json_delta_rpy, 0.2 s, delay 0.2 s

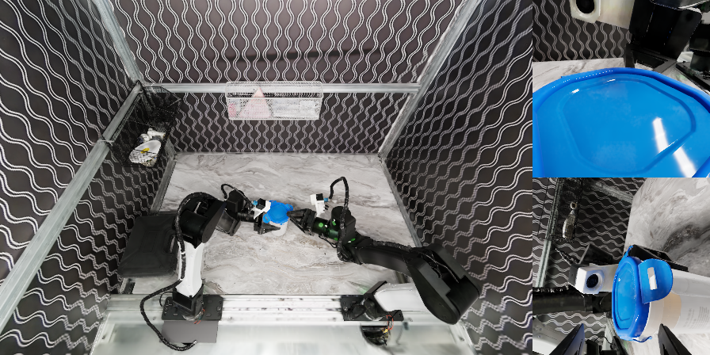R 271 -38 163, 46 87 -20, 15 -30 -94, 58. L 299 12 93, -11 -99 -8, -99 12 -1, 76. Camera -126 58 886, 63 0 -78, 0 -100 0

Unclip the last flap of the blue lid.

{"right": {"position": {"x": -14.4, "y": 12.0, "z": -27.4}, "rotation": {"roll": -4.4, "pitch": 2.8, "yaw": 4.2}, "grip": 0.63}, "left": {"grip": 0.37}}
